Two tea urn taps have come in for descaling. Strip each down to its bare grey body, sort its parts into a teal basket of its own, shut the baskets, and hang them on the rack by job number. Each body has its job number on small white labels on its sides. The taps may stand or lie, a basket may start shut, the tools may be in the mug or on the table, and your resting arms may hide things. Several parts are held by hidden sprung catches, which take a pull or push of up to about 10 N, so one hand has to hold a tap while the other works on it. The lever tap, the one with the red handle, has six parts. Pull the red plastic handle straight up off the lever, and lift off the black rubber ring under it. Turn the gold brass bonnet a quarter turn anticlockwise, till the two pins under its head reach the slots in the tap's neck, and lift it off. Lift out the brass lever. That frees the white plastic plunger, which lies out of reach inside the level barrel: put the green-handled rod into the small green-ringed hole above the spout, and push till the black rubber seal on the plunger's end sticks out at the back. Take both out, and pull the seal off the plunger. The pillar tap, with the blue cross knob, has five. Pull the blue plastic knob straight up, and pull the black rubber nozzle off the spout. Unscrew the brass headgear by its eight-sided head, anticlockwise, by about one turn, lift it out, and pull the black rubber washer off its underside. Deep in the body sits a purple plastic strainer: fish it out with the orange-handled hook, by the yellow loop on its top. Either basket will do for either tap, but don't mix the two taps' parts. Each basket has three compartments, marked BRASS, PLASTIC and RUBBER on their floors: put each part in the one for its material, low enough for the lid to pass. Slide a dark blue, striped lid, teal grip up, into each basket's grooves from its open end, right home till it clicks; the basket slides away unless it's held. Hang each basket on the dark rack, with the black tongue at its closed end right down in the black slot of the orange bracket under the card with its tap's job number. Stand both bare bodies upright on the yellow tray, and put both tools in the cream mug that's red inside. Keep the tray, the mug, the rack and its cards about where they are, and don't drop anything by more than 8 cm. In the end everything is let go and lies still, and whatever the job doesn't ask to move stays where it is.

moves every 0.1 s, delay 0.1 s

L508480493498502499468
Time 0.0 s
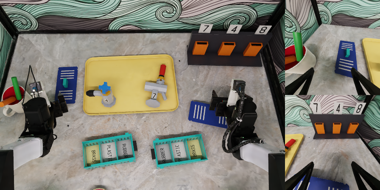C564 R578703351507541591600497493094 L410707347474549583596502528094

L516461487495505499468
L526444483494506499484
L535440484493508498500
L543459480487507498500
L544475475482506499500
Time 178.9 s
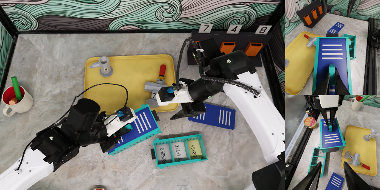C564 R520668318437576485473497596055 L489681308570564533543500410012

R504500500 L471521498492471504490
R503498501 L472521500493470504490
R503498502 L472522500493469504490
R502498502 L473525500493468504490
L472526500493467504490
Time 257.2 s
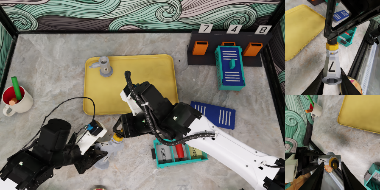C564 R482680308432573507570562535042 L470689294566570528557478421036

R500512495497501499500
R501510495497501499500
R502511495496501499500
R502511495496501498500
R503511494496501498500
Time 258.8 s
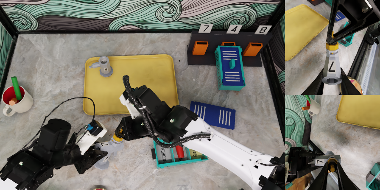C564 R482683306433574505571562533022 L470689294566570528557478421036

R500499501500500500479
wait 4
R507488508
R513477514
R524466515500500496490
R533461514499501492490
R542474499496500486490
R549491487494501482490
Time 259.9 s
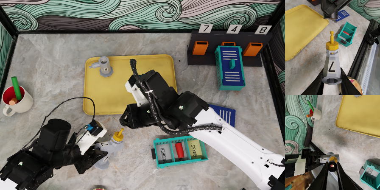C564 R487672313434575508573560532022 L470689294566570528557478421036

R552506480492501479490
R551515477494503478490
R548515477497503480490
R546516476498503481490
R543526475497503480490
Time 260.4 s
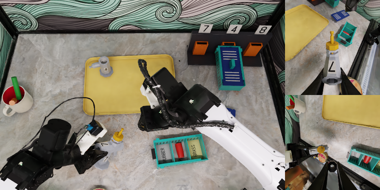C564 R501675308453588504586545526022 L470689294566570528557478421036

R538533476497504480490
R535536477497504480490
R530536477498504480490
R527535480498505481490
R525533483499505482490
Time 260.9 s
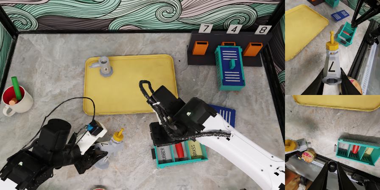C564 R512689300474597500594525522022 L470689294566570528557478421036

R520524489500505486490
R515521493500505488490
R512521495500504489490
R511523494499504488490
R511523493498504489490
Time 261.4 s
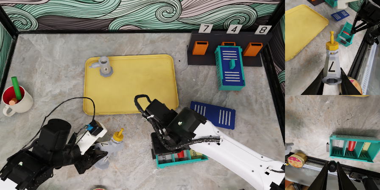C564 R516698296487599500598513518022 L470689294566570528557478421036

R511518494499503490490
R511515495499503491490
R511513495499502491490
R511514494499502491490
R512514493499502491490
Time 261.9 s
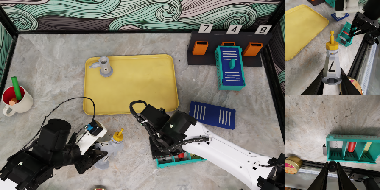C564 R517703295494600499598506516022 L470689294566570528557478421036

R512513493499502492490
R512510495499502493490
R511507496499502493490
R511505496499501494490
R511505496499501494490
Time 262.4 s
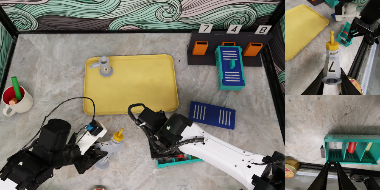C564 R517706295497600499599503515022 L470689294566570528557478421036

R510504495499501494490
R511504495499501494490
R510504495499501495490
R509503495498501496490
R506501497499500497490
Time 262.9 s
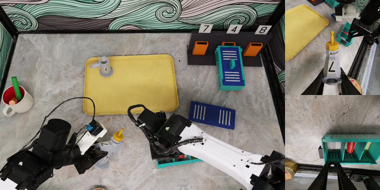C564 R518706294499600499599501514022 L470689294566570528557478421036

R503500498
hold
hold
hold
hold
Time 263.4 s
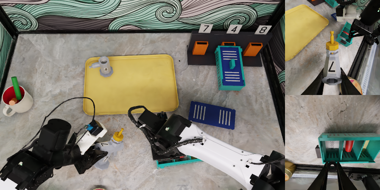C564 R520707294502600499599499514022 L470689294566570528557478421036

R499508500
R499517500
R499515500
R496516503
R493513505502500503490
R494514504502500503490
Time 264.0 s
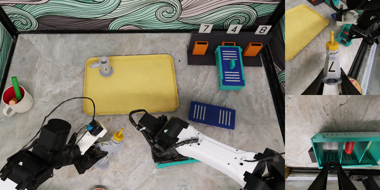C564 R521712293504600497599496515022 L470689294566570528557478421036

R495510504502500503490
R494508504502500503490
R494508504502500503490
R494509504502500503490
R495510503
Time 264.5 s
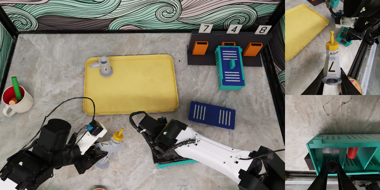C564 R521716293503600497599497515022 L470689294566570528557478421036

R495510504
R495508504
R495505503
R495502503
R495500503
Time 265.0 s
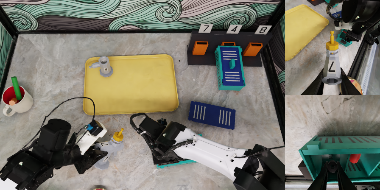C564 R521719293503600498599498515022 L470689294566570528557478421036

R496500503
R496500503501500501514
R497500502501500501508
R498500502501500501506
R498499502
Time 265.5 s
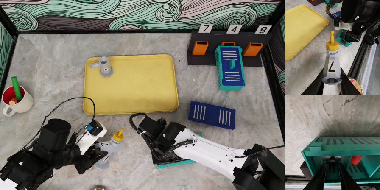C564 R520719293502600498599498515030 L470689294566570528557478421036

hold
hold
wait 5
R500488500 L498502505505504499490
R500476500 L496505510511507499490
R499464500 L495507513516510499490
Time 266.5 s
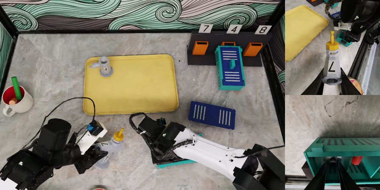C564 R520719293502600499599499515029 L470689295566569529556480420036

R499456501 L494511513518512500490
R501452504498505505521 L495512510518513500490
R503452508495509508521 L497510510518514500490
R503461507494510508511 L499508506515512500490
R501461508493512511500 L499507506515512500490
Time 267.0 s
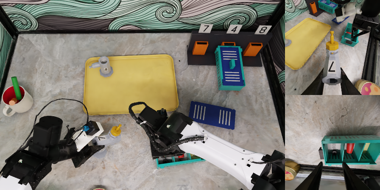C564 R518704297497600500599503510049 L467691301569563536548496412036

R497460507492513513500 L499507506515512500490
R495463506492511513500 L498508505513510500490
R491459509493512514500 L500507501509508500490
R488458508492513515500 L501505497505506499490
R488463507492512514500 L502504495502504499490
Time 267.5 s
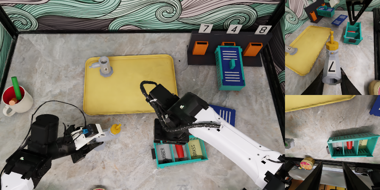C564 R517691303484599496599516494049 L466692305572558538540511409036

R484466509491512514500 L501506495500503499490
R480469510489513514500 L500507494
R481474509490511513500 L500507494
R475476510490513514500 L500506495
R469477509490514515500 L500503497
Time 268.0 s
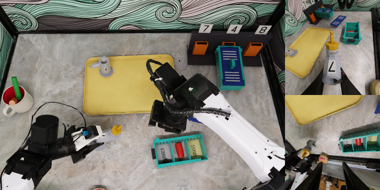C564 R511679309468595495593530477049 L466693304573557537538512408036

R470480509491512514500
R463487506493509511500
R457492503495506510500
R453494504496505509500
R463494502497503508500
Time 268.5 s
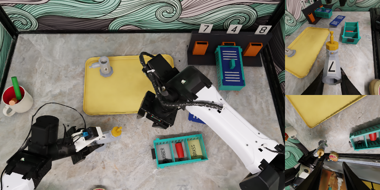C564 R500675312459591492586535463049 L466693303574557536537511408036

R470497500499502507500
R475499496500501506500
R475501494500500506500
R477504494500500504500
R482507496499500503500
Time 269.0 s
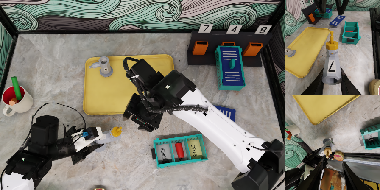C564 R491676310456589492584538461049 L466693303574557536537511408036

R485507498
R487507499
R487507499
R487506499
R487507499
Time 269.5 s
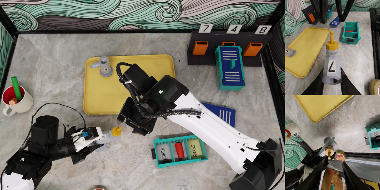C564 R487678309455589492583538460049 L466693303574557536537511408036

R490505500
R493504501
R495503502
R495503502
R495502502
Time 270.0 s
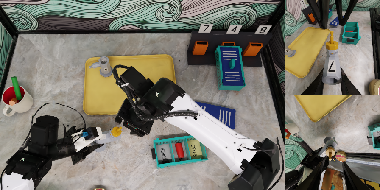C564 R485679308455589492583538460049 L466693303574557536537511408036

R495502502
R496502501
R497502500
R498501499
R498500499
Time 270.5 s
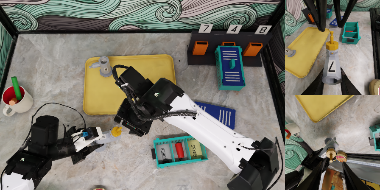C564 R484679309454589492583539460049 L466693303574557536537511408036

R499499499
hold
R499499498
hold
hold
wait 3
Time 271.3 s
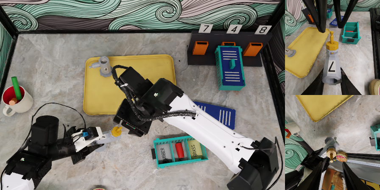C564 R484679308454588492583540460049 L466693303574557536537511408036

R495506499500500501500
R491511499500500502500
R488515498
R490510500
R491508502
R493507503
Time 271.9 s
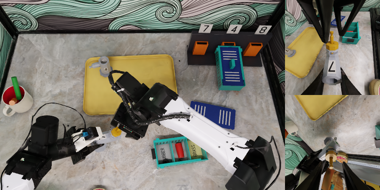C564 R481683307453588491583540461049 L466693303574557536537511408036

R494509502
R494510501
R494510501
R494509501
R495507502
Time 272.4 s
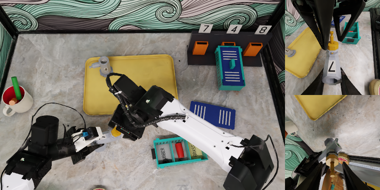C564 R479686307452588491582541461049 L466693303574557536537511408036

R497505502
R499503502
R500502502
R500502502
R500502502
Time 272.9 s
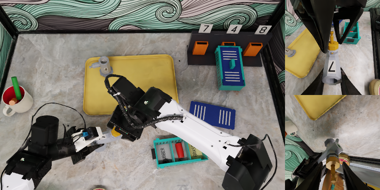C564 R478687307452587491582541460049 L466693303574557536537511408036

R500502501
R501502501
hold
hold
hold
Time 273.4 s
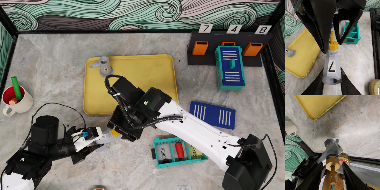C564 R478688307452587491582541460049 L466693303574557536537511408036

hold
R501500501501500500460
R500500501501500500460
R500500501501500500470
R500499501501500501470
R500499501501500500470
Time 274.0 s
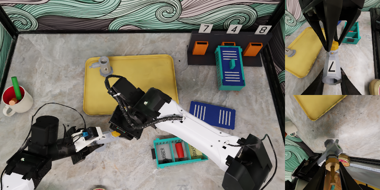C564 R478688307452587491582541460032 L466693303574557537537511408036

R500499501512481502490
R501498501523461503490
R501498500534443505490
R502499497540429504471 L501500497
R502499496542425504471 L502500497
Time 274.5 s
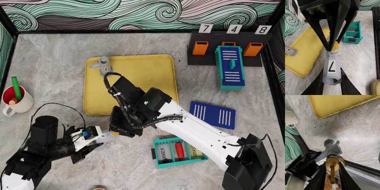C564 R478688308451587493587548492030 L465693304573557538539512409036

R502499496542426504472 L502499498
R500500500500500500490 L500500500500500500490
R500500500500500500490 L500500500
R500500500497506500490
hold
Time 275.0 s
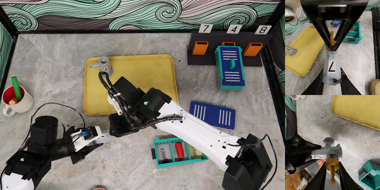C564 R478688308452587493579547539029 L465694304573557538539511408036

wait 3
R500499501513478501514
R500499501524459503500
R500498501534443504496
R500498500537435504487
R500498499528452503494
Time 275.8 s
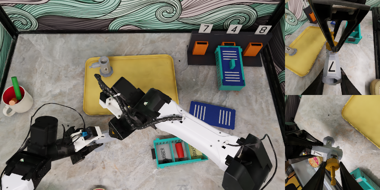C564 R478689308451587494557538573034 L465694304573557538539511409036

R503500499517469501500
R503500498508483500500
R504500498504491499500
R504500497501496499500
R504501498
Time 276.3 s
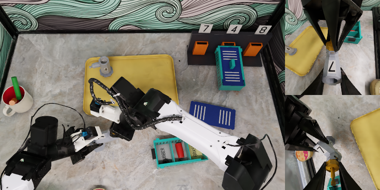C564 R477688308450586494528522594031 L465694304573557538539511409036

R504500498
R504501497
R504501497
R504501497
R504500497
R503500497
R503500497
R503500497
R503500497
R502500498
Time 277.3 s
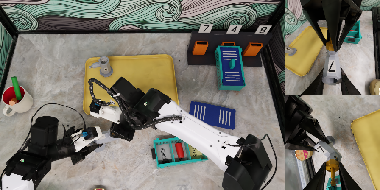C564 R477688308450586494526522594031 L466694304573557538539511408036

R502500498
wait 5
R502496500
R505491501
R511481501
R515471502
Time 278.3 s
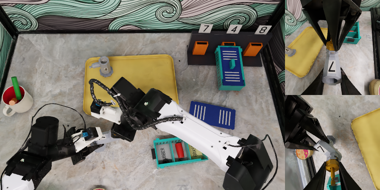C564 R478688308451587493526522594031 L466693303574557537537511408036

R520462504 L498501502
R523457505 L496503502
R513465504 L496504501498498502490
R502474504502498504500 L498504499
R495483503502498505500 L499503498
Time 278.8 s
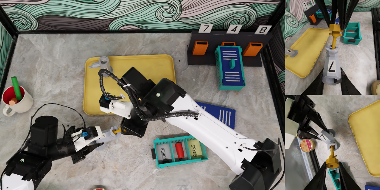C564 R487679308455589492529523593030 L466693304573556539538513408036

R492487505502498506500 L499503497
R492488505503498506500 L499503498
R491488506503499506500 L500502498
R491488506503499506500
R491489506502499506500
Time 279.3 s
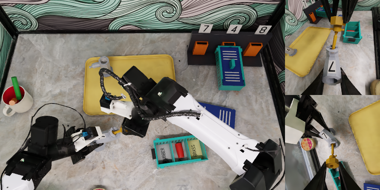C564 R487678307455589491528523593030 L466694304573557538539512409036

R493492505502500505500
R494496505502500503500 L501499499
R495498504 L501499499
R496499503
R497500502
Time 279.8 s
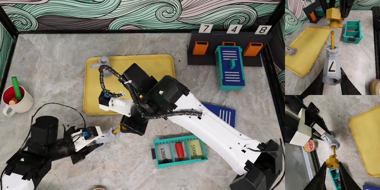C564 R486676308452587492526523594030 L465694304572558538539512409036

R498501501
hold
hold
hold
hold
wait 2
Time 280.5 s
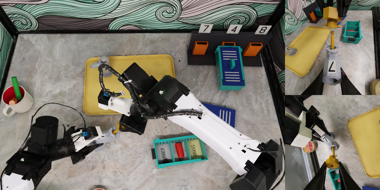C564 R485675309451587493526522594030 L466694304573558538539511408036

hold
hold
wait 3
R516499499501498500500
R531497498502495499500
R541494497503493499500
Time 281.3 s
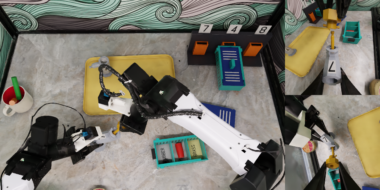C564 R487676309452587493526522594030 L466694304573557537538511408036

R547492494504492501500
R548494489504490501500
R546500486503489501500
R544506487503488500500
R544510487503488500500
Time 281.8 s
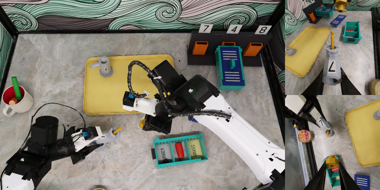C564 R504675310452588495520516597030 L466694304573557537538511408036

R543512486502488500500
R542513485502488501500
R541515485503488501500
R539517484503488501500
R537519485503488501500
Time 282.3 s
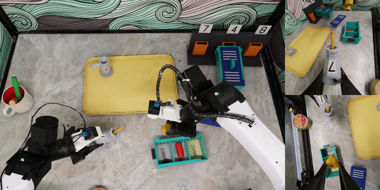C564 R521681308454588494511512599030 L466694304573557537538511408036

R535521486503487502500
R534521487503488502500
R532524487503487502500
R529526487504487502500
R526526486504488502500
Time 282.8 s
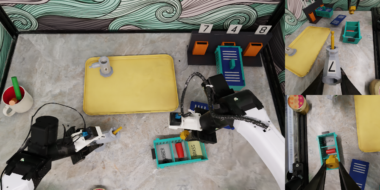C564 R536691305455589493501508600030 L466694304573557537538511408036

R517518488503490502500
R511515490503491502500
R508515491502492502500
R509517489500494502500
R508516489500495502500
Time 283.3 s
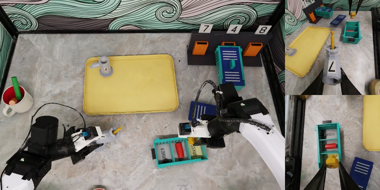C564 R543699304455589493491503600030 L466694304573557537538511408036

R506513490499495502500
R504511490499496502500
R504509490498497502500
R504510488497497501500
R504510488497497501500
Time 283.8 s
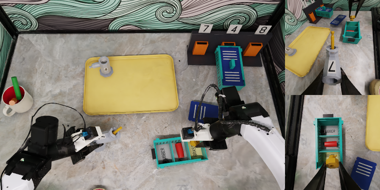C564 R545703303455589494487500599030 L466694304573557537538511408036

R504510488497497501500
R503508488496498501500
R502505489496499501500
R502504489495499501500
R502504488495500501500
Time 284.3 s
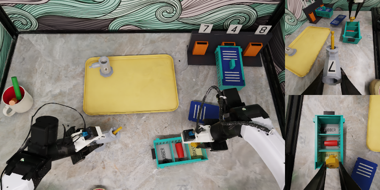C564 R546705303455589495485498599030 L466694304573557537538511408036

R502504488495500501500
R500503489495500501500
R499501492496500501500
R499500494
R500500495
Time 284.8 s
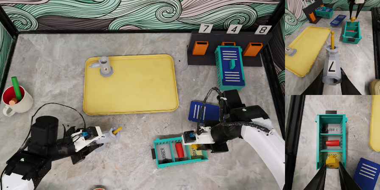C564 R546705302454589493485500599030 L466694304573557537538511408036

R500500497
hold
hold
hold
hold
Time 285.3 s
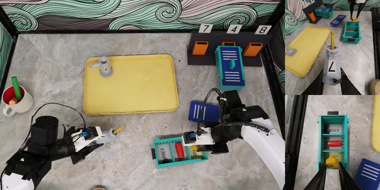C564 R546705301454588491485502599030 L466694304573557537538511408036

hold
R501509501
R501517501
R501516501
R501516504
R500515508503500501500
R500516507503500501500
R500512506
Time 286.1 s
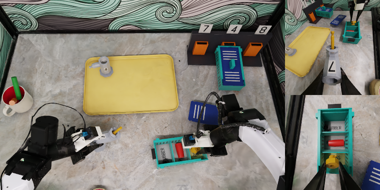C564 R547712299454588489485505599030 L466694304573557537538511408036

R500509507503500501500
R499508507503500501500
R499510505
R499511504
R500510504
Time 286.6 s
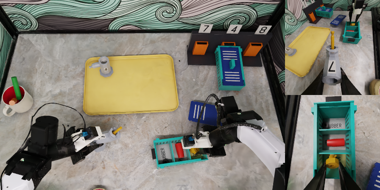C564 R547715300454588490486504599030 L466694304573557537538511408036

R500509505
R500506505
R499503505
R499502504
R499501503
